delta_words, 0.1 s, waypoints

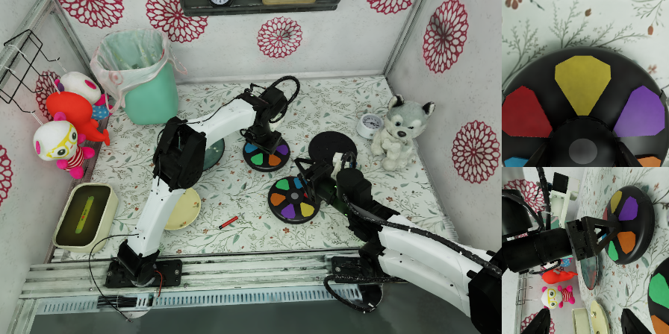R 121 687 438, -58 27 77, 22 96 -16, 55. L 31 784 591, 15 97 20, 82 -1 -57, 52. Camera 832, -2 84 55, 100 2 0

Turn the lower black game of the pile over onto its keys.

R right 0 tipaway 0 L right 1 up 30 away 1 tipaway 0 close 22
